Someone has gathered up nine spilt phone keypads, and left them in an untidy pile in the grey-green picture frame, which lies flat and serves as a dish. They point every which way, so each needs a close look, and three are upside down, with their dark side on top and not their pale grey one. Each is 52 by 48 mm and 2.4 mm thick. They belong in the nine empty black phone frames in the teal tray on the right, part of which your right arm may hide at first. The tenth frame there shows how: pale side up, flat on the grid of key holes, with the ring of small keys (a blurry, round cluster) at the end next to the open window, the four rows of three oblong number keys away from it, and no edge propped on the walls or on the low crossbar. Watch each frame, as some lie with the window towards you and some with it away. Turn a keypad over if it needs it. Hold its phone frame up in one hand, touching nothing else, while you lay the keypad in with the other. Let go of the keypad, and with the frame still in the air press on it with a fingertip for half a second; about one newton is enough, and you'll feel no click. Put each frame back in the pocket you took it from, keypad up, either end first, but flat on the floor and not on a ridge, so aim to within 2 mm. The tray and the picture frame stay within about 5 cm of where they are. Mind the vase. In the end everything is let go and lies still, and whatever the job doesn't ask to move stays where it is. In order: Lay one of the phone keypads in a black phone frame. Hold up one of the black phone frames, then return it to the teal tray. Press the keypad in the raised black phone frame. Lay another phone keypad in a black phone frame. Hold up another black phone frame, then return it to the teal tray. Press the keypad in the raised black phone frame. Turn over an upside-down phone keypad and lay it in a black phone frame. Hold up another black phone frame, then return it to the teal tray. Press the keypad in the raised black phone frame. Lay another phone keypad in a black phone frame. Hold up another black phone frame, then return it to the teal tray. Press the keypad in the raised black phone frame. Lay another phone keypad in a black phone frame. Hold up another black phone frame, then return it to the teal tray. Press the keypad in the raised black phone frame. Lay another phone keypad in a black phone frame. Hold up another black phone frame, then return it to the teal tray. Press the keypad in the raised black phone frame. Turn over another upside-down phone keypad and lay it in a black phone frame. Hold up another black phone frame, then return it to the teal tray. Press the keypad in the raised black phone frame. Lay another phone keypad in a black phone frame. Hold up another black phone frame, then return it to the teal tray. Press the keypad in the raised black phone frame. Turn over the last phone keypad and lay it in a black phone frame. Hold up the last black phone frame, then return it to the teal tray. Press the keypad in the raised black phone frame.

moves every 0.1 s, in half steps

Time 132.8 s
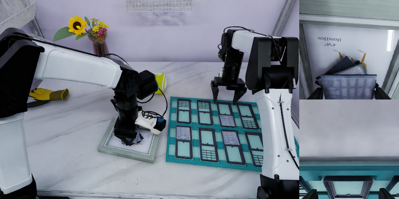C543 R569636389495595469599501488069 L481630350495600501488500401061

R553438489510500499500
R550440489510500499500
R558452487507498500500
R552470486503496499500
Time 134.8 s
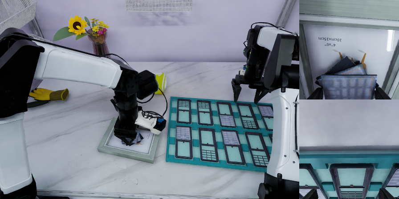C543 R587633386494596471599502486069 L481630350495600501488501401061

R505500499
R503500499
hold
hold
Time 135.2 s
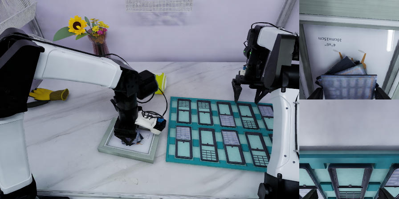C543 R588633386495596471599502487069 L481630350495600501488501401061

hold
R501510498 L500500500499500497486
R501520498498500499500 L500500500499500497486
R502522497 L498500499498500499493
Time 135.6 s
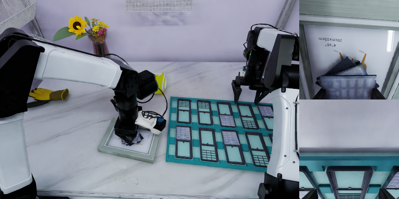C543 R588634386495596471599502487069 L482630350496600501488500401051

R502520501
R501518498
R501514498
R501514498497500501500 L498496499500500500506
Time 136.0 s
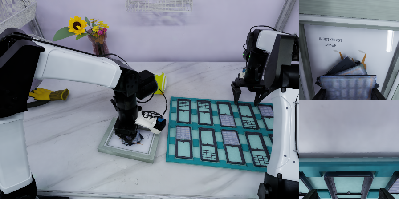C543 R588636386495596471599501487069 L482630350496600501488500401051

R501512498 L498494499
R499514497 L498486499
R499518497 L498478499
R499518497496500500500 L494454499500492500500
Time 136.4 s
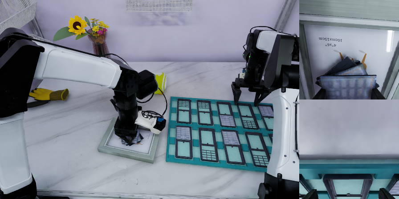C543 R588636386495596471599501488069 L481630350496600500488500401051

R499518497 L489434498500486500500
R499516497 L490420501501480498500
R499512497 L495418504505480496500
R500508500 L496434502504482498500
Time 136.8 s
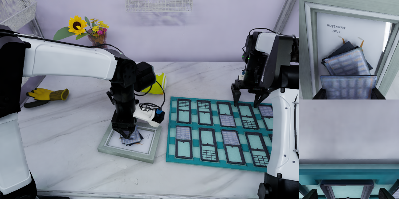C543 R589638386495595470599501488069 L480623350495600500495499400051

R498508499 L494448499503484499500
R498508499 L491454499503484499500
R498508499 L492454502504484498500
R499508497 L495452504505484496500
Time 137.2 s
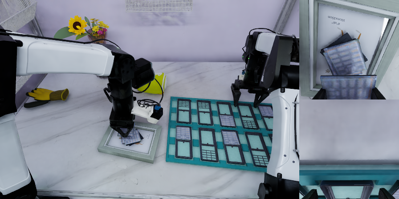C543 R589638386495595470599501488069 L478619349494600498502498400051

R499508497 L497452505505486496500
R499506497 L497454505505486496500
R498504499 L497454505505486496500
L499460506505490496500
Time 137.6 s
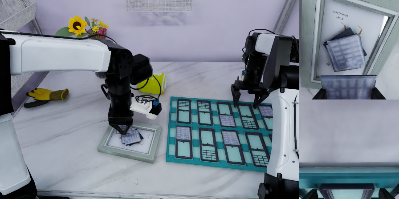C543 R589639386495595469599501488069 L477617349494600498507498400051

L501464505506492497500
L504470505506496497500
L504472505506496497500
L506472506507498495500
